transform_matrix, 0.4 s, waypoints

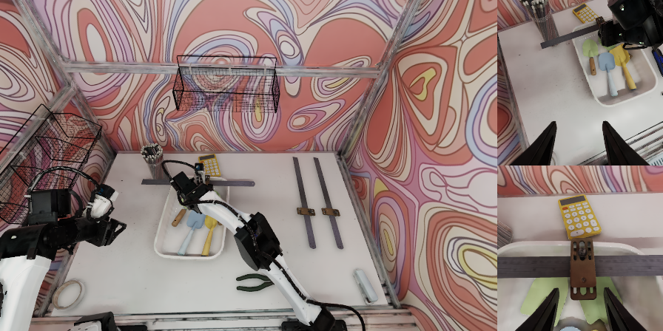R 492 73 84, 72 -4 -70, -4 -100 2, 57. L 258 288 256, 56 -24 -79, -38 -92 1, 59. Camera -77 -74 910, 64 -4 -76, -3 -100 3
right matrix: 0.697 -0.042 0.716 0.492 -0.014 -0.999 -0.045 0.073 0.717 0.021 -0.697 0.084; gripper: 0.057
left matrix: 0.735 -0.383 0.559 0.258 -0.302 -0.924 -0.237 0.288 0.607 0.005 -0.794 0.256; gripper: 0.059

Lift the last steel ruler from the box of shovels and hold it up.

right matrix: 0.697 -0.042 0.716 0.496 -0.023 -0.999 -0.037 0.073 0.717 0.010 -0.698 0.083
left matrix: 0.736 -0.376 0.563 0.258 -0.291 -0.927 -0.238 0.288 0.611 0.012 -0.791 0.255; gripper: 0.060
